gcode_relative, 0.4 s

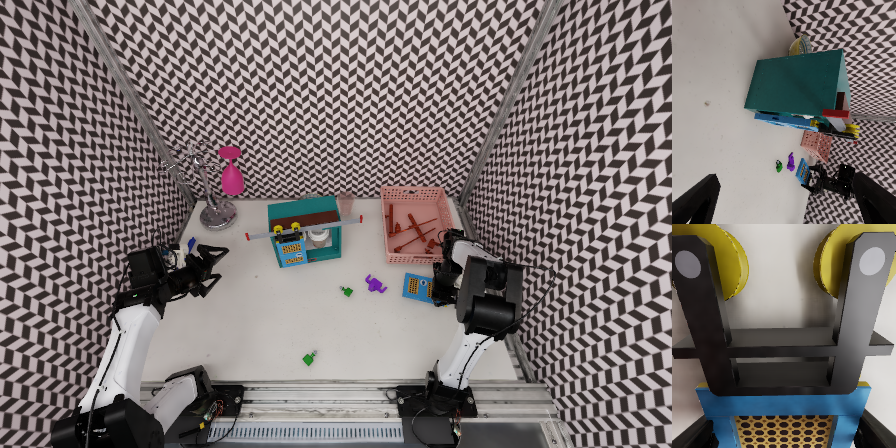R 308 -378 15, -1 1 -100, -97 26 1, 86. L 295 275 206, 71 -49 -50, 31 -42 85, 93. Camera -119 -55 878, 64 1 -77, 0 -100 -1

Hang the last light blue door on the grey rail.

T1 G91 G1 X3.8 Y16.4 Z53.8 A-3.7 B-2.8 C5.6 S44.9
T2 G91 G1 X0.0 Y0.0 Z0.0 A0.0 B0.0 C0.0 S93.6
